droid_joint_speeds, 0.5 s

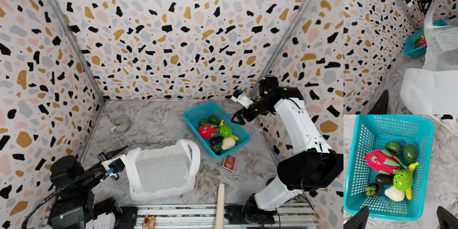R joints -5 99 104 -74 -16 -39, 388 -292 251, 36 24 -90, 60 -80 2, 95. L joints 21 22 40 -41 62 57, 173 213 305, 72 -67 -17, -62 -52 -59, 32. Camera -54 60 794, 64 -2 -77, -1 -100 1

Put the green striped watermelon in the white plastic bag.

[0.22, 0.43, 0.12, -0.09, 0.42, -0.21, 0.09, -0.12, -0.06, -0.05, 0.15, -0.22, -0.19, 1.00]
